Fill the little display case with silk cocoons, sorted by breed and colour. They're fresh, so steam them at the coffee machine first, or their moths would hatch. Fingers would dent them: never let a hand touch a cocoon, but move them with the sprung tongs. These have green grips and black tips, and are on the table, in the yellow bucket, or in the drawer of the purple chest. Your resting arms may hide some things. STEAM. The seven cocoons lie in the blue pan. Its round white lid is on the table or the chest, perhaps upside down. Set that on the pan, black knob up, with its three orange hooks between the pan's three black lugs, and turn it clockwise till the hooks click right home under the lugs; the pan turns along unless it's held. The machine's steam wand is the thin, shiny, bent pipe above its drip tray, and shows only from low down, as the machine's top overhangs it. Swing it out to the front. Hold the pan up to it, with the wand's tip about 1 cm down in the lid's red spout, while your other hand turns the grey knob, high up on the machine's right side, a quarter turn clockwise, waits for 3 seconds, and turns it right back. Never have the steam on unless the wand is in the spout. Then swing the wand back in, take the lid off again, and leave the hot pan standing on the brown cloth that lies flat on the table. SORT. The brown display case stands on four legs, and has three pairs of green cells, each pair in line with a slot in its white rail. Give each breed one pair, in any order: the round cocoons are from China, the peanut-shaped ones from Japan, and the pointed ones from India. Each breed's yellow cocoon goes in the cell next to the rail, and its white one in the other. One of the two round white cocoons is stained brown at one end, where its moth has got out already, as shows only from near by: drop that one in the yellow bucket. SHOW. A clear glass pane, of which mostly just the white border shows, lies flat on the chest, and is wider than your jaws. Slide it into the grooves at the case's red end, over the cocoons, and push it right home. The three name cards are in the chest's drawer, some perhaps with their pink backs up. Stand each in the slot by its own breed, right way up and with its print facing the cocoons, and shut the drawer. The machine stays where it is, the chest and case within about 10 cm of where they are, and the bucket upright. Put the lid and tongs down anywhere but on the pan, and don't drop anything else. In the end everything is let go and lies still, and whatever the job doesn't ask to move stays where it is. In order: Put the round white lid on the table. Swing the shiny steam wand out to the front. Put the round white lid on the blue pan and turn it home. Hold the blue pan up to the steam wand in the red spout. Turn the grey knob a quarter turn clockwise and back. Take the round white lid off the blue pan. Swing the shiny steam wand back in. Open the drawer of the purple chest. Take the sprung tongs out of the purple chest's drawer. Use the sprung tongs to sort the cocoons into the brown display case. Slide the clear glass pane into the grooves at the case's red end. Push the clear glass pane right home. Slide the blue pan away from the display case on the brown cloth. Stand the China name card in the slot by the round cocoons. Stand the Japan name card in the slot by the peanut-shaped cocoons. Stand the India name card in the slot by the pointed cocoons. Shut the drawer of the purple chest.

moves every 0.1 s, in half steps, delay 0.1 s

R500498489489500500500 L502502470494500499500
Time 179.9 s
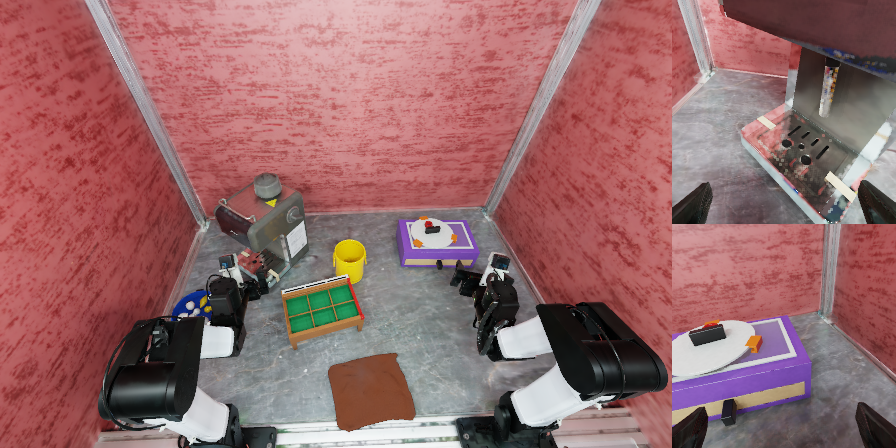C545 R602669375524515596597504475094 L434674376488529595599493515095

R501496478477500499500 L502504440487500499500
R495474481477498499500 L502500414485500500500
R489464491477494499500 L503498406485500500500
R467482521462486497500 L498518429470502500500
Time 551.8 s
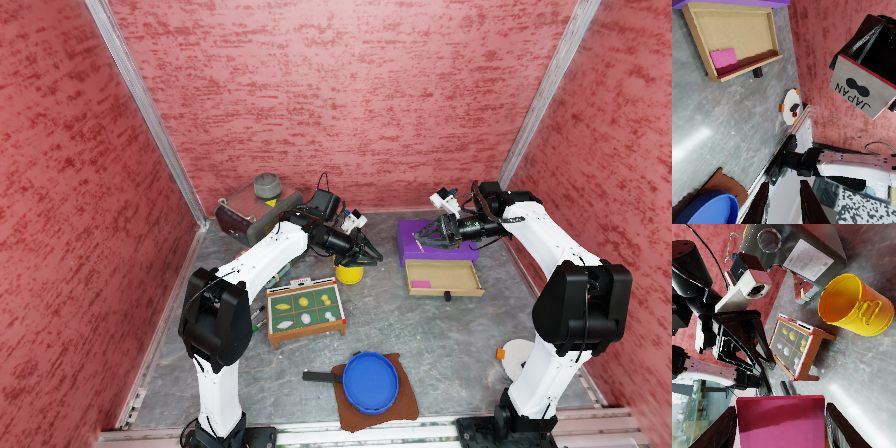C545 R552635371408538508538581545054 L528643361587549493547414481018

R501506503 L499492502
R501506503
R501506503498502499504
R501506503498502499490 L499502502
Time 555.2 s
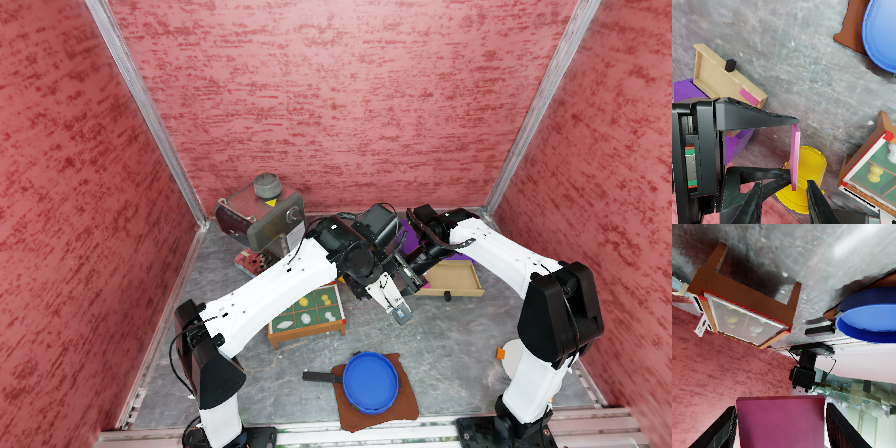C545 R529655348431568475556528422054 L527641342538589524420545460026

R501474487 L487504494501504507500
R501474487 L489504495
R501474487 L490506493
R500476489 L491504496
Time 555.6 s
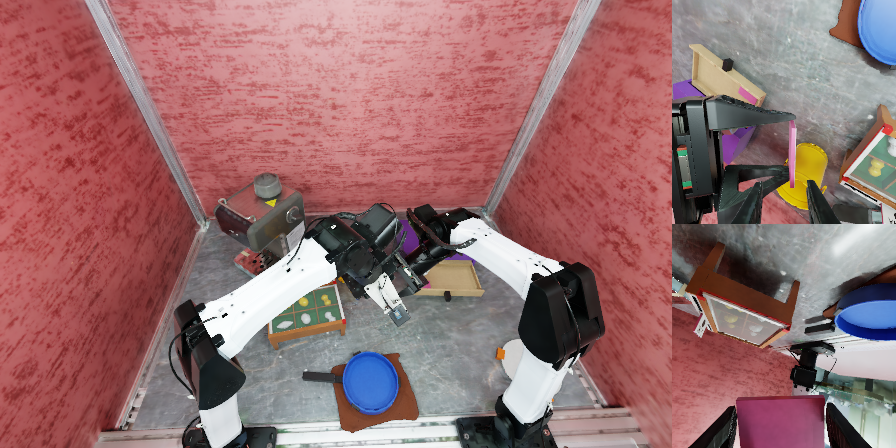C545 R530654348431568475555527421054 L527641342537590524419544462026

R499484493 L493504495
R499492497 L495504496
L497504497
R499498502 L498506499
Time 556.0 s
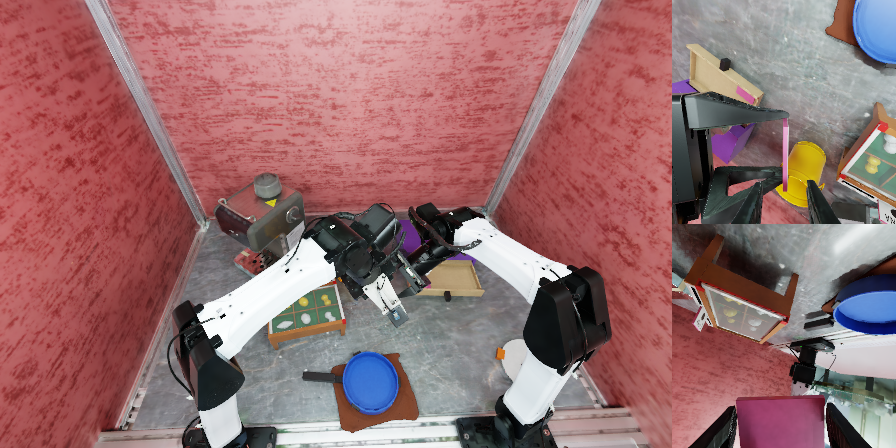C545 R530652346430567475555528421054 L526641342536590525418543462026

R498498504 L500506500
R498498504 L500506500
R498498504 L500506500
L500506500
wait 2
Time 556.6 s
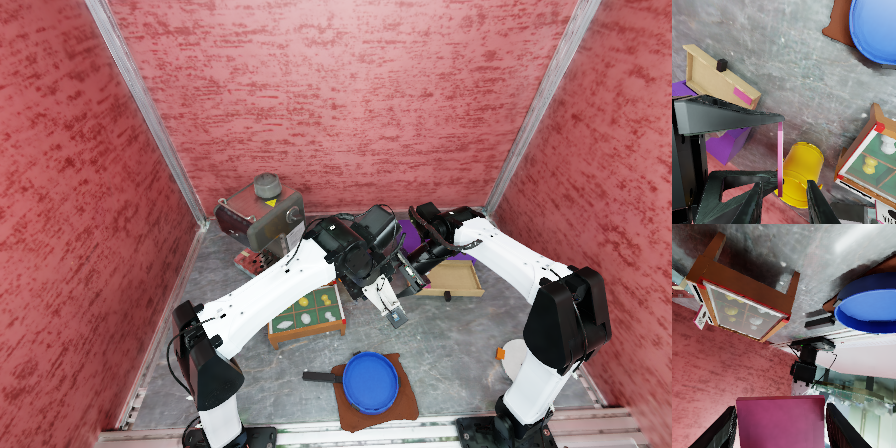C545 R530652346430567475555528421054 L526642341535590524418542462026

hold
L510506507503500499500
L518514510503500497500
L520522513
L522528514
L519522512
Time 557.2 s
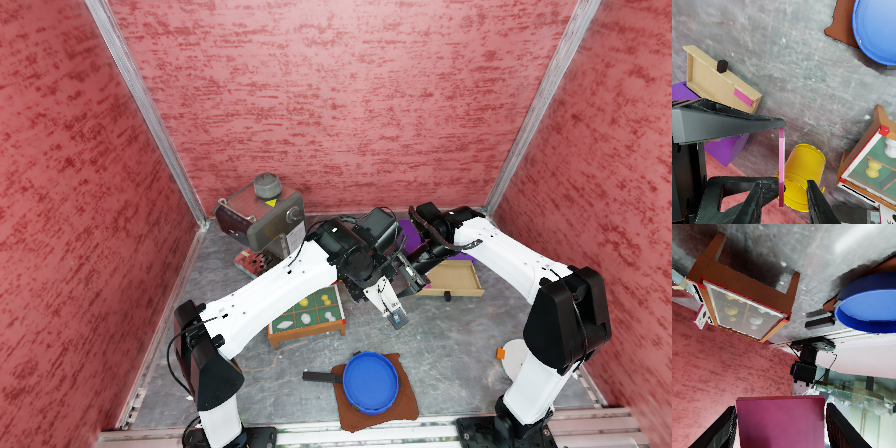C545 R529652346430567475555528421054 L527644342536590524418543462026

L519524512
L519526512
L517528512
L515526511
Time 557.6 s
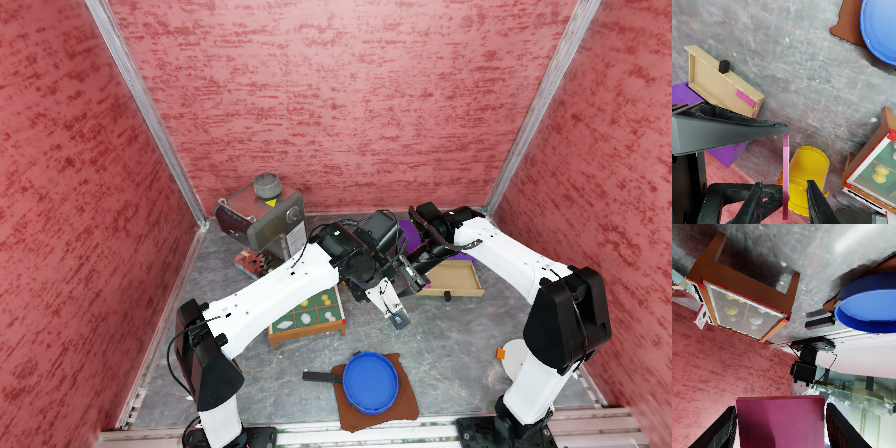C545 R529652346430567475555528421054 L528645342537589525419545463026

L514528508
L514532508498500504500
L512536507
L512534507
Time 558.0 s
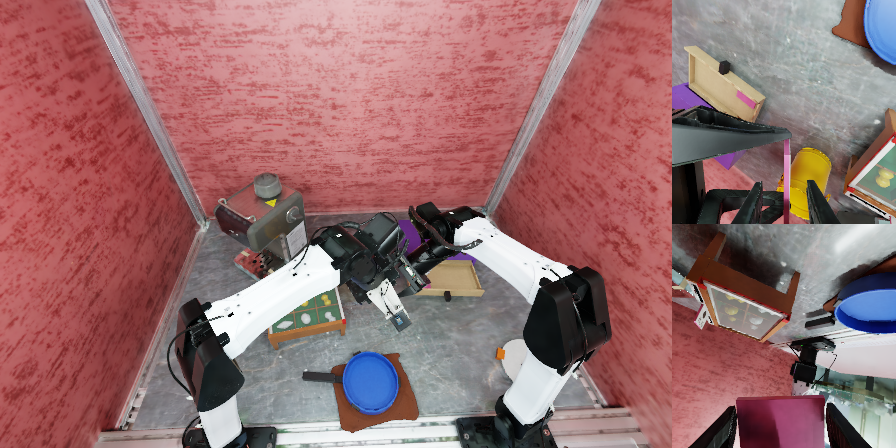C545 R529652346430567475555528421054 L529647343537589526418545463026

L510530507
L510524507
L509520508
L508520508
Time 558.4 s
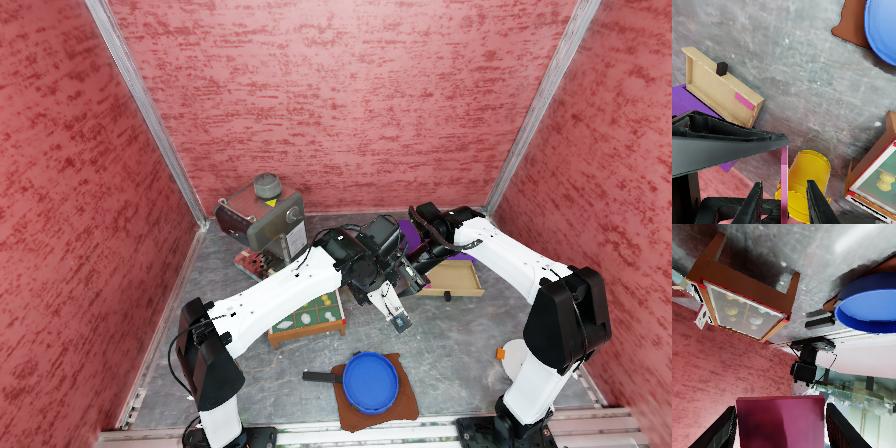C545 R529652346430567475555528421054 L529648343537589525418545464026

L508520508
L508520508
L507518505
L505510504
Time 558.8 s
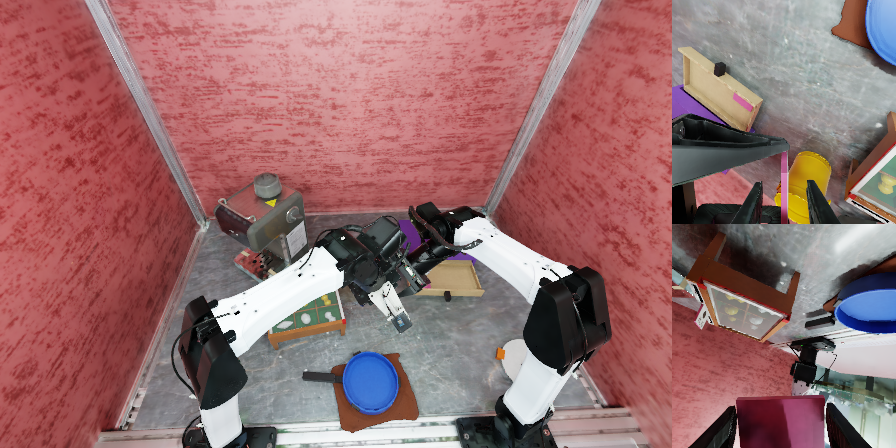C545 R529652346430567475555528421054 L530650343536590525418543463026

hold
hold
hold
L500500500497500501473
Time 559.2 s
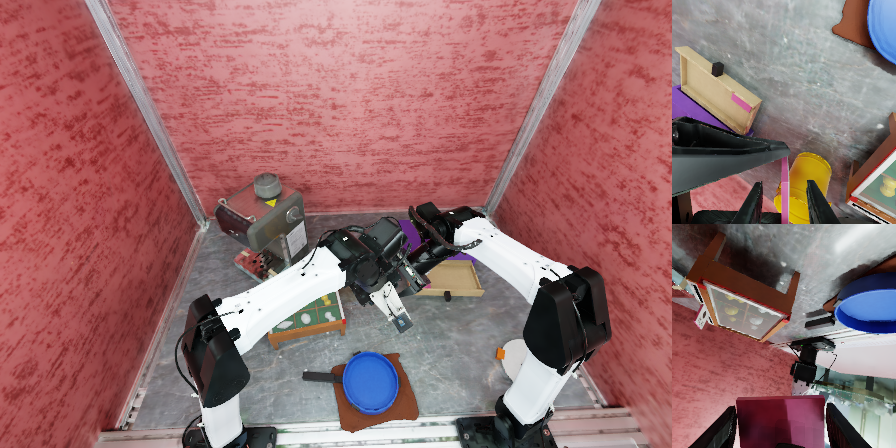C545 R529652347430567475555528421054 L530651344536590525418543463026

L500500500497500501473
L500498500497500501491
hold
hold
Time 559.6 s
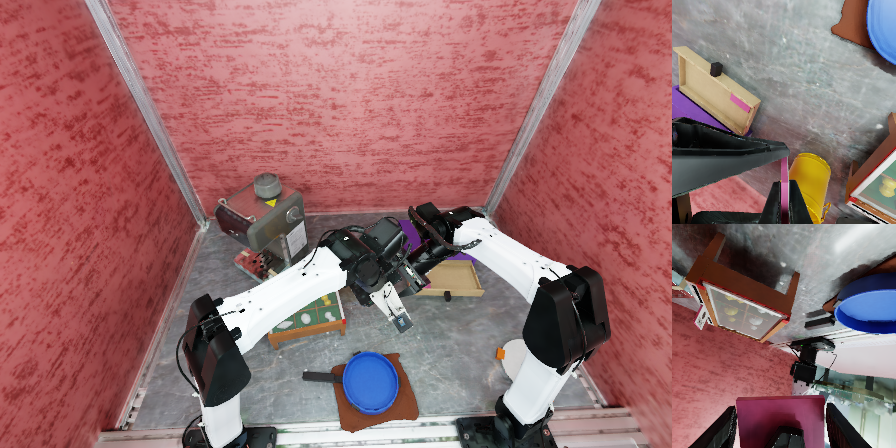C545 R529652347430567475555528421054 L530651344535590524417542463003

hold
hold
hold
R502500501500500500515
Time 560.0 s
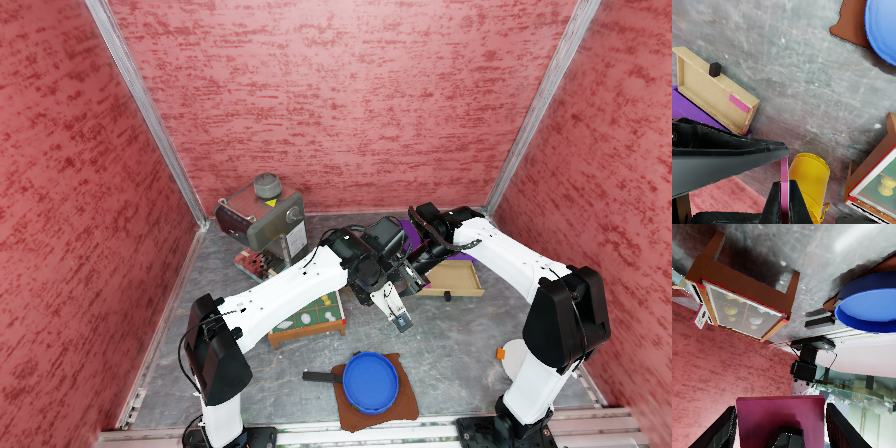C545 R529652346430567475555528421054 L530651343535591524417542463003

R502500501500500500515
R500500500500500500511
hold
hold
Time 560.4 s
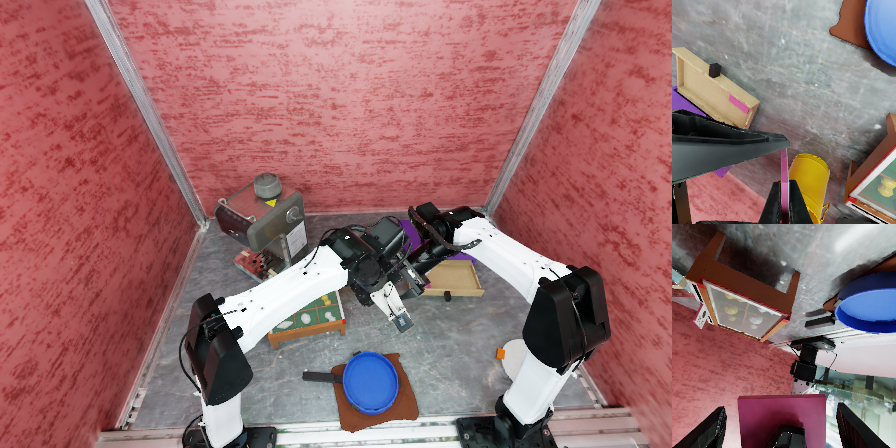C545 R529652347430567475555528421069 L530651343535591524417542463003

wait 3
R526482496496498498500
R550462491493496497500
R556452507496498498500
R557456520498502499500
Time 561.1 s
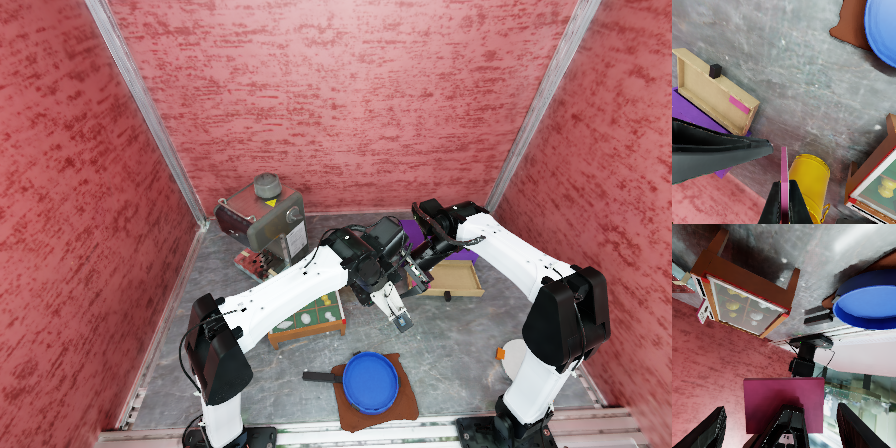C545 R534646348430567476555530422069 L530651343535591524417542463003

R535480509
R519496495493498497500
R508506486493498497500
R507506490493498497500
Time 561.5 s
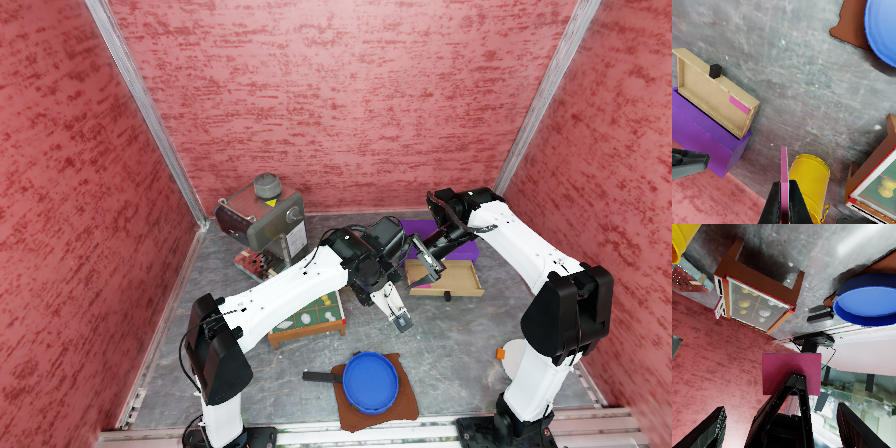C545 R538643350429567476555530422069 L530651343535591524417542463003

R505506493
R505506493
R503504497
R503502499
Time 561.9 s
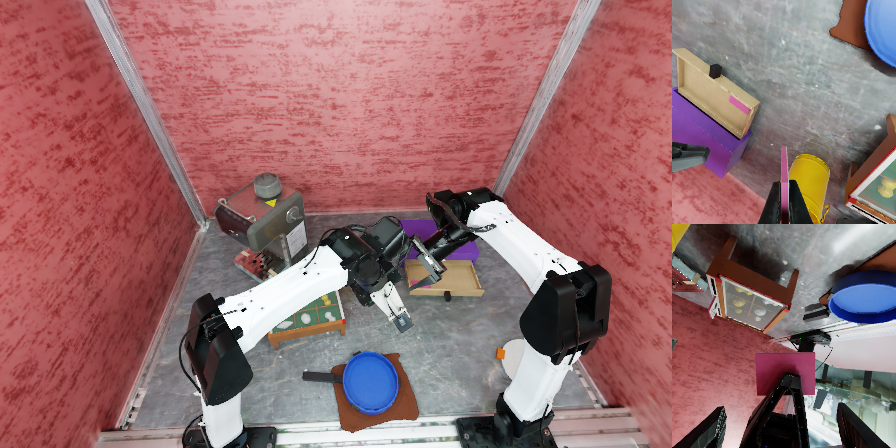C545 R538644349430567475555529422069 L530651343535591524417542463003

hold
hold
hold
R516530524526490490495 L480506511488476497498
